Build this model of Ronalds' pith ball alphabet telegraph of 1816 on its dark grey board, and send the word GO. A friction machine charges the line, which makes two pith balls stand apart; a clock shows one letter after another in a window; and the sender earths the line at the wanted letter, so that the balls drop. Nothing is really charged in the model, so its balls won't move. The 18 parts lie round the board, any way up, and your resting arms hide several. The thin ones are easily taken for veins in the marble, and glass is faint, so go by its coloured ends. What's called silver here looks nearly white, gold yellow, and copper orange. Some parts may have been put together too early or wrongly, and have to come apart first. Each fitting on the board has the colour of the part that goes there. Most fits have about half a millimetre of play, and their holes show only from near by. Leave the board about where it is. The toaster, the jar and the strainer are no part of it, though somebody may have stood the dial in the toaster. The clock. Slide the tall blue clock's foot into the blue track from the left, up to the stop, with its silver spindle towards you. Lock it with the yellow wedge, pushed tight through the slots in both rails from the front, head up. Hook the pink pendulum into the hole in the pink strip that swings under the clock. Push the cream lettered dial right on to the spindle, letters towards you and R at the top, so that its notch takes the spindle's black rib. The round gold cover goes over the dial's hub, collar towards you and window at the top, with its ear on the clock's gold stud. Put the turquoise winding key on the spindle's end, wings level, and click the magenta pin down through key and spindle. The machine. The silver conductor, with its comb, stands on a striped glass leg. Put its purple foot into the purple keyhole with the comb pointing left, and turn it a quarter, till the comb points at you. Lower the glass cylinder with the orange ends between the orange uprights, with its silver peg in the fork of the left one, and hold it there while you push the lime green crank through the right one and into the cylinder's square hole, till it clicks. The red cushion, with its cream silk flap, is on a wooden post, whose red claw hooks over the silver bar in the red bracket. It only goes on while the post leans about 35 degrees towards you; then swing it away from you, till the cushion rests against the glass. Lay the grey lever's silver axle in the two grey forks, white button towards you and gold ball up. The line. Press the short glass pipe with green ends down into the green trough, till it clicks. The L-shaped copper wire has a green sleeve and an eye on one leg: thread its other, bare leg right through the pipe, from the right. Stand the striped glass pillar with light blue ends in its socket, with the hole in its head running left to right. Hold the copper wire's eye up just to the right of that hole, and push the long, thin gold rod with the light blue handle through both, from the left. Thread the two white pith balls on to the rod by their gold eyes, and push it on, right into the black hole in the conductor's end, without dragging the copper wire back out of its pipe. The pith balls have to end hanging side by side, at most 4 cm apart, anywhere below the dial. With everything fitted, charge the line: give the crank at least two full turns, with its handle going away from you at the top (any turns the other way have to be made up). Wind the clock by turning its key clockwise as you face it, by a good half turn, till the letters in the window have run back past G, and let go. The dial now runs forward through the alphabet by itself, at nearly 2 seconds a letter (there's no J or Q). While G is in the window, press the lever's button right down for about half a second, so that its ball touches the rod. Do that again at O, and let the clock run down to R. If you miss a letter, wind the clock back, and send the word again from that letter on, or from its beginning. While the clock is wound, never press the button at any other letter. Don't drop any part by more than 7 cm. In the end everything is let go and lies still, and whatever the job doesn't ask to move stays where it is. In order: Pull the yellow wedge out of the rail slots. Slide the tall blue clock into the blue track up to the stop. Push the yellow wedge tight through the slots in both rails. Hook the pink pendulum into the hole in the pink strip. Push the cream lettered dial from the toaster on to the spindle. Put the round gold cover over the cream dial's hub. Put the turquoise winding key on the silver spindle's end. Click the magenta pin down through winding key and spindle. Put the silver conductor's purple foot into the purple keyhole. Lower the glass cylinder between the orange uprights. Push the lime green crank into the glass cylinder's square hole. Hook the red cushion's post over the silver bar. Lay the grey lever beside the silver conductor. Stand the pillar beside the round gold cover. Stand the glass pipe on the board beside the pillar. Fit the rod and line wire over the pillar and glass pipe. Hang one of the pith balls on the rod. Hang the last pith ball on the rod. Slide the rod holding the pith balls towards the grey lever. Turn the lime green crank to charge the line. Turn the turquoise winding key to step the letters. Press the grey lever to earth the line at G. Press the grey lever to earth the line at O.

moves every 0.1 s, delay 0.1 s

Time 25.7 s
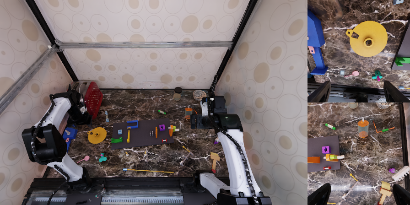C551 R561656343499585552600500501095 L392685350499600493599502513083

L429529509496508499500
L433533510497507499500
L444538510498506499500
L452541509499505499500
L467540505499504499500
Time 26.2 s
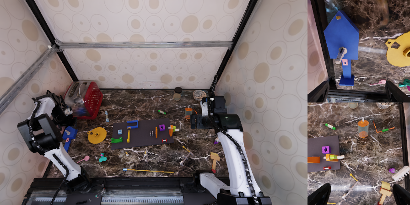C551 R561656343499585552600500501095 L365695352500599487599502512087

L475537503499503498500
L485526503499503498500
L492519503499502498500
L497514502
L498511503
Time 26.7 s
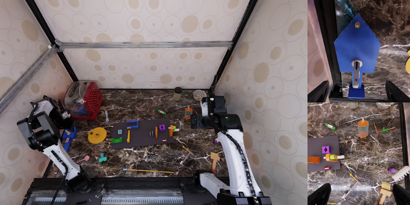C551 R561656343499585552600500501095 L357704352500599485599502511087

L498510502
L499510502
L499509501
L499506501
L500503501
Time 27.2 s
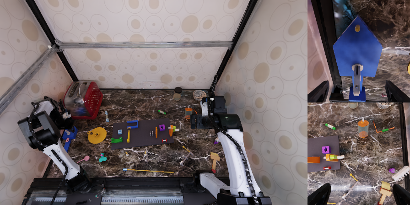C551 R561656343499585552600500501095 L357706352500599484600501509087

hold
hold
hold
L501508500501500499507
L502517500502500499507
L502523498
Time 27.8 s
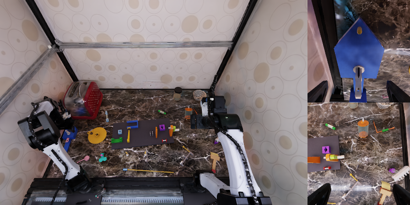C551 R561656343499585552600500501095 L356707353500599485600502509092

L503525496
L502521498
L502515500
L502512499
L502512498
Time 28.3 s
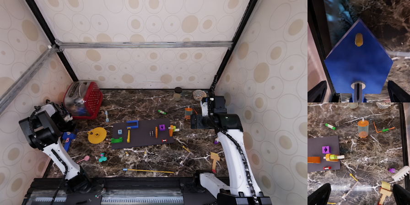C551 R561656343499585552600500501095 L356713353500599486600501509094

L503513496
L504514495
L504514495
L503511496
L503508496
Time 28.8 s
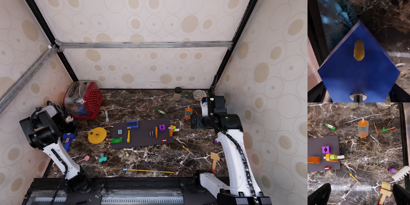C551 R561656343499585552600500501095 L356717352500599487600501509094

L503506496
L504505496
L504504495
L504504495
L504503496
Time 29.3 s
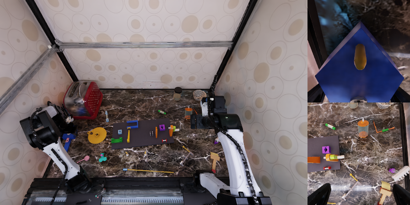C551 R561656343499585552600500501095 L356718352500599487600501509094

L502502498
hold
hold
L501500500500500500465
L500500500500500500465
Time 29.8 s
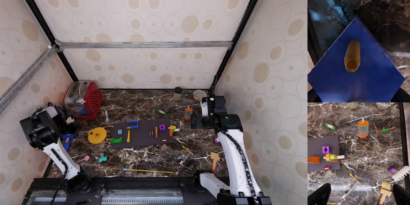C551 R561656343499585552600500501095 L357719352501599486600500509086

L500500500500500500481
L500500500500500500488
L500500500500500500488
L500500500500500500488
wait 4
L501489499
L502477498
L510469503504499500490
L518462508508499501490
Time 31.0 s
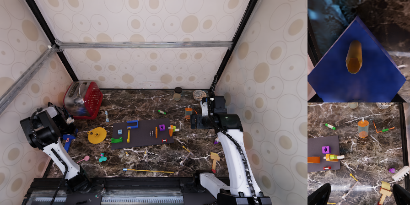C551 R561656343499585552600500501095 L358718351502599486600499509072

L530452514516499503490
L542447516521498504490
L554444520528497504490
L557442525533495504490
L559442529537494504490
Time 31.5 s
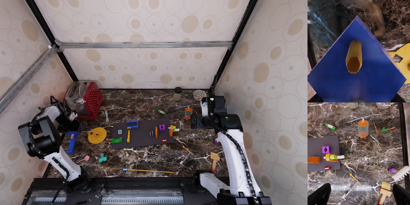C551 R561656343499585552600500501095 L372705354500600505600500508072

L559441532540493504490
L559441535544492505490
L558440537547491504490
L558438539550490504490
L556435541553489504490
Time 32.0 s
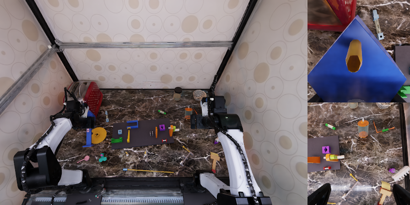C551 R561656343499585552600500501095 L400689360496589546600501507072

L555436540554488503490
L553436539555488501490
L546440536552488498490
L541441533549489496490
L535446529545489495490
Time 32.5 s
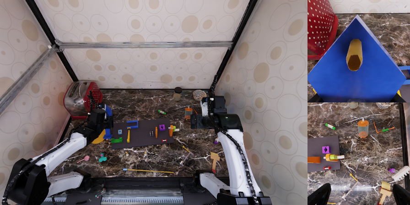C551 R561656343499585552600500501095 L428682367493559581600505504072

L531451525542490494490
L525458520538491493490
L524463517535493492490
L517469513530494492490
L512474509526495493490
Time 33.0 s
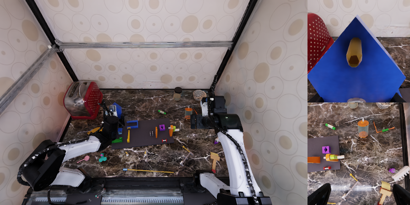C551 R561656343499585552600500501095 L441681373490531595600505508072

L507482505519496494490
L504491503514497496490
L502482503513497495490
L501480502511497495490
L501480501509498496490
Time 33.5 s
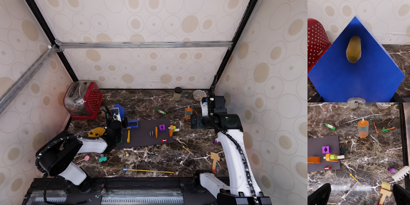C551 R561656343499585552600500501095 L444684375489520597599504510072

L500480501508498496490
L500480501508498496490
L500480502508498496490
L501480502508498495490
L500482502507498495490
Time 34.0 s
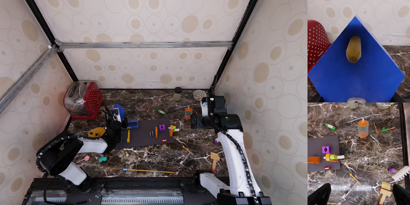C551 R561656343499585552600500501095 L444683375489518598599504511072

L501486502505499496490
L500489501504499497490
L501492501502500498490
L501494501
L502495501
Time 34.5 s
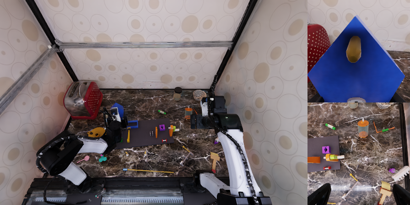C551 R561656343499585552600500501095 L444680375487514598599501513072

L501496501
L501497501
L502498501
hold
hold
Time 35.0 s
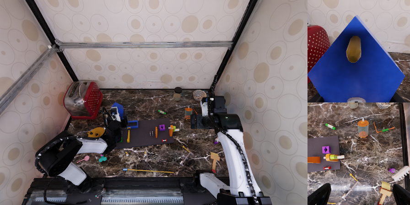C551 R561656343499585552600500501095 L444678375488513598599499513072

L501502500
L500503500
L501502500
hold
hold
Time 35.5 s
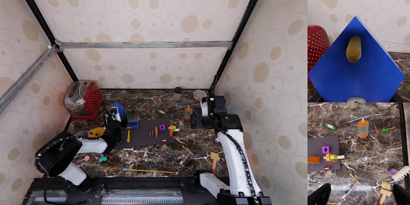C551 R561656343499585552600500501095 L444679375488513598599500512072

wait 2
L500504500502500500490
L500507500503500500490
L500509501504500500490
L499514500503500500490
L498515498503500501490
L498514497504500501490
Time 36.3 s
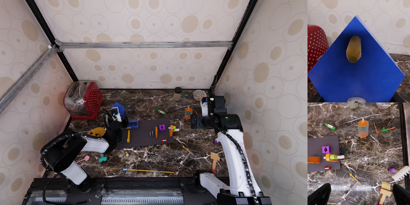C551 R561656343499585552600500501095 L445680376488510599599498512072

L498512497503500501490
L497508497
L497508496
L497509496
L497510496499500503490
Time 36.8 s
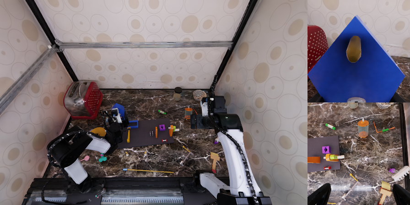C551 R561656343499585552600500501095 L445681376488507599599496512072

L497510496499500503490
L498509497499500503490
L499508498498500503490
L499507499498500503490
L499507499497500502490
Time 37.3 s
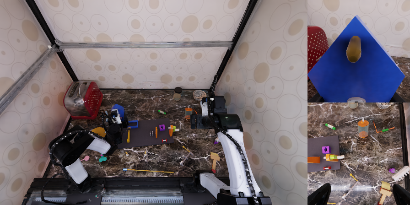C551 R561656343499585552600500501095 L444681376488505599599496512072

L499507499497500502490
L499507499497500502490
L499507499497500502490
L499507499497500502490
L499507499497500502490
L499507499498500502490
L497506498
L494506497
L494505498
L498497500
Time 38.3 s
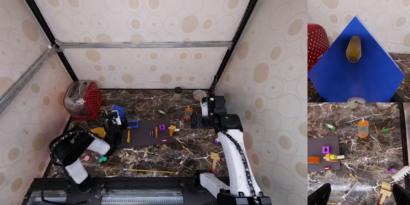C551 R561656343499585552600500501095 L444684374489508599599499512072

L498497500
L498496500
L498497500
L498497500
L498497500
L498497501
L498497501
L501498501
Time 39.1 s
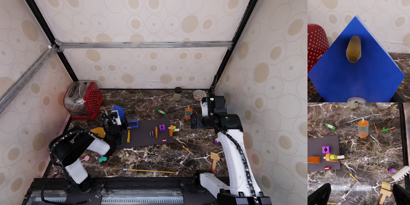C551 R561656343499585552600500501095 L444684374489507599599499511072

L503499502
L504500503
L504502503
L504502503
L505502503
L500500500500500500490
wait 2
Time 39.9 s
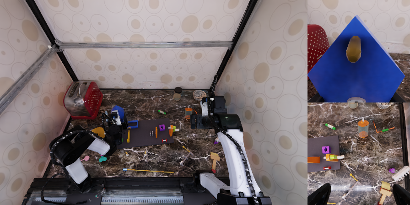C551 R561656343499585552600500501095 L444684374489507599599499511072

hold
L500496500
L500491500
L500492500
L501492501
L501491502503500498490
L502491502503500498490
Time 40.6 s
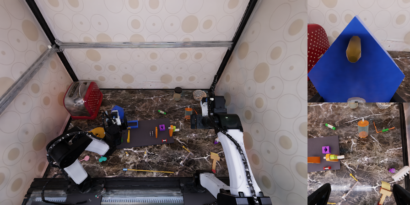C551 R561656343499585552600500501095 L443684374489509599599501511072

L502491502503500498490
L502491502503500498490
L502491502503500498490
L501491502503500498490
L501492502503500498490
L502492502503500498490
L502492502503500498490
L501492502503500498490
L501492502503500498490
L501492502503500498490
L501493502503500498490
L501494501
L500496500
L500499500
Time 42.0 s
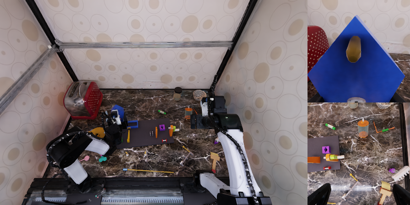C551 R561656343499585552600500501095 L444682374489507599599500511072

hold
hold
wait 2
L500504501498499500490
L501507503496499500490
L501509503495499500490
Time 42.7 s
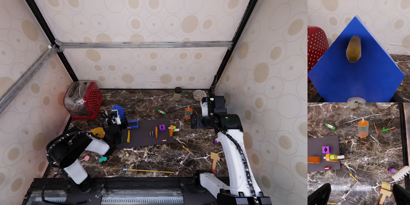C551 R561656343499585552600500501095 L444681375489506599599499511072

L500510502495499500490
L499510500496499500490
L498508500496499500490
L499507500497499500490
L499507500497499500490
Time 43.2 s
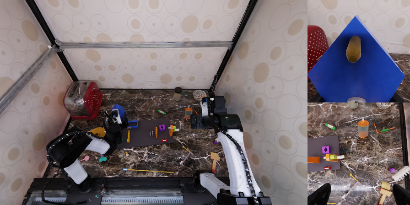C551 R561656343499585552600500501095 L444682375489508599599499511072

L499505500
L499505500
L499504500
L499502500
hold
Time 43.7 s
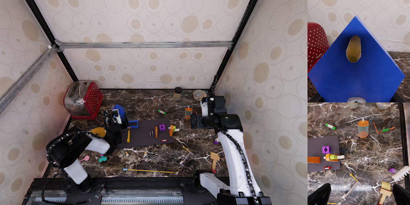C551 R561656343499585552600500501095 L444684375489510599599499511072

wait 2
L499501499
L499503499
L499504499
L500505499
L500505499
L500505499
L500505499
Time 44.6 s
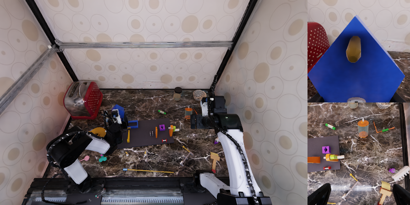C551 R561656343499585552600500501095 L444684375488511599599499512072

L500504499
L500504499
L500504499
L500504499
L500504498
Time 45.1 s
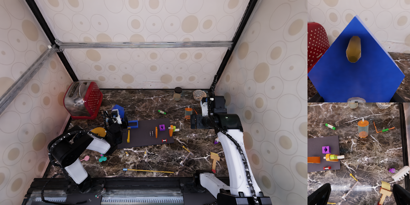C551 R561656343499585552600500501095 L444684375488509599599498512072

L500504498
L500504498
L500504499
L500504499
L500504499
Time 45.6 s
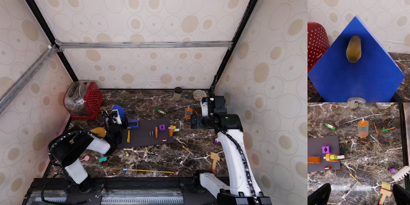C551 R561656343499585552600500501095 L444684375488509599599498512072

L500504499
L500504499
L500504499
L500504499
L500504499
L500504499
L500500500500500500490
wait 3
L500496500
L500491500
L500491500
L500492501
L501492501
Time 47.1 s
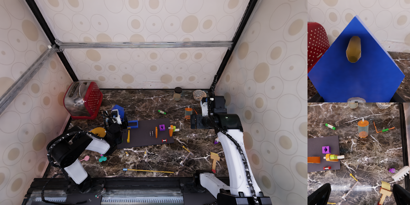C551 R561656343499585552600500501095 L444684375488510599599499512072

L501491501
L501491501
L501491501
L501492501
L501492502502500498490
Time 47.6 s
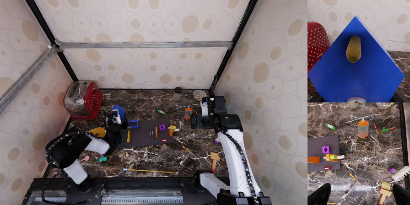C551 R561656343499585552600500501095 L444684375488511599599500512072

L501492502503500498490
L501492502503500498490
L501492502503500498490
L501492502503500498490
L501492502503500498490
L501492502503500498490
L501493502503500498490
L501493501502500498490
L500495501
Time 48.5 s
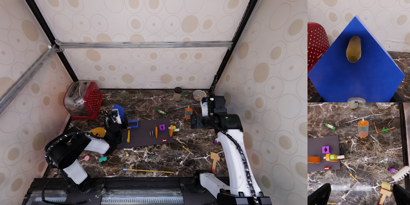C551 R561656343499585552600500501095 L444683375488510599599499512072

L500497500
hold
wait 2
L501503500
L502506499500500501490
L502507499
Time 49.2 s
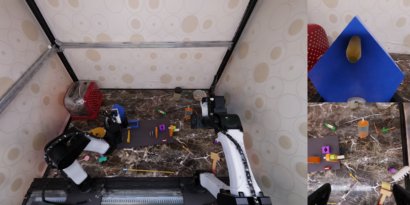C551 R561656343499585552600500501095 L444682375488509599599498512072

L502508499
L501510499
L500511499498499503490
L500511499498499503490
L499510499498499503490
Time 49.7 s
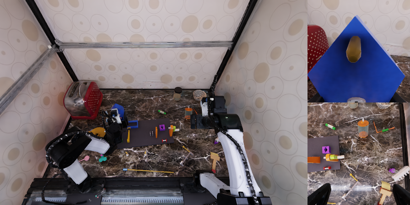C551 R561656343499585552600500501095 L444682376488508599599497512072

L499506498
L499502498
L499501498
L499502499
L499502499
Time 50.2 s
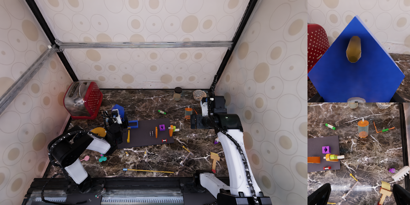C551 R561656343499585552600500501095 L444683375488508599599499513072

L499502499
L499502499
L499502499
L499502499
hold
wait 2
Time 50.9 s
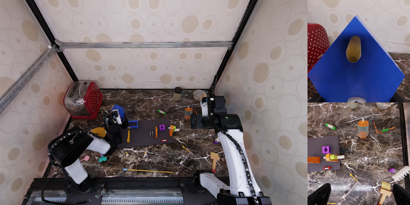C551 R561656343499585552600500501095 L444684375487509599599499513072

L500501500
L500503500
L499504501
L498505501499500499490
L498504501
L500504500
L500504500
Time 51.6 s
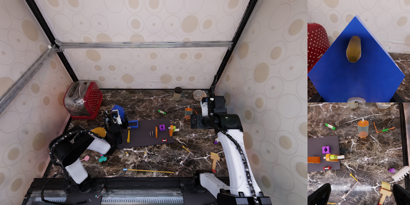C551 R561656343499585552600500501095 L444684375487508599599499513072

L500504500
L500504500
L500504500
L500504500
L500504500
L499504500
L500504500
L500500500500500500490
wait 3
L500496500
L500491500
L500491500
L501492500
L501491501
L501491501
L501491501
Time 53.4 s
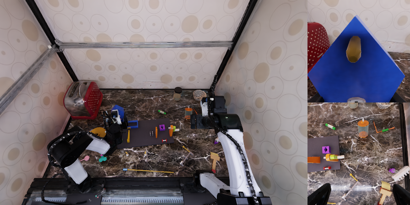C551 R561656343499585552600500501095 L444684375488510599599499513072

L501491501
L501491501
L501491502
L501492502
L502493502503500499490
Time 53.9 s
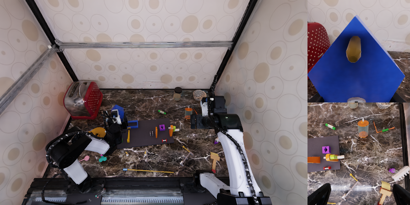C551 R561656343499585552600500501095 L443684375488510599599500512072

L502493502
L501494501
L501495501
L501496500
L500498500
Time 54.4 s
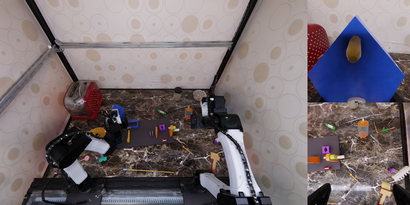C551 R561656343499585552600500501095 L444682375488509599599499512072

hold
hold
hold
L500502500
L500503500
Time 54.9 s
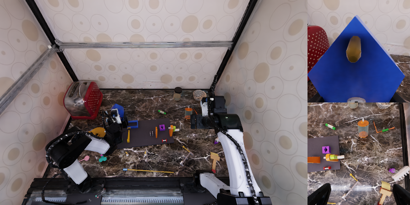C551 R561656343499585552600500501095 L444681375488507599599498512072

L500503500
L500502500
L500502500
L500502500
L500502500
L500502500499500500516
L500502500499500500516
L500503500499500500512
L499505499
L499506499
